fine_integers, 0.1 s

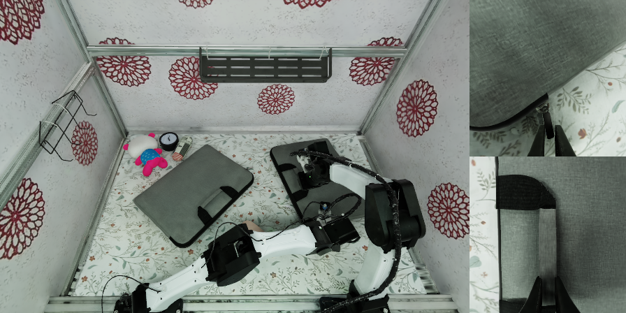R 425 -225 57, 38 10 -92, 25 -97 0, 13. L 223 -264 26, 43 -38 -82, -29 -92 27, 10. Camera -118 56 873, 64 -1 -77, -1 -100 0
42516,-22509,5657,-30056,-3861,-6091,1304,22338,-26418,2641,26913,-3031,7032,1010

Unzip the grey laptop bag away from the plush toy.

42517,-22506,5657,-30056,-3860,-6095,0,22448,-26701,4163,25868,-2516,7350,0
